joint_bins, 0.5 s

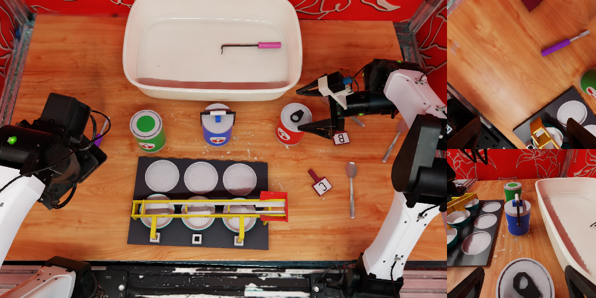R joints -6 124 92 -74 -72 -105, 386 -184 133, 2 95 -30, 100 -3 -2, 86. L joints -11 69 64 -78 -13 -60, 206 301 165, 17 20 -97, 76 -65 0, 87. Camera -12 18 860, 38 -3 -93, 1 -100 3

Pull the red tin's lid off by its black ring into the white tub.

128 144 143 107 130 103 255 128 128 128 128 128 128 255
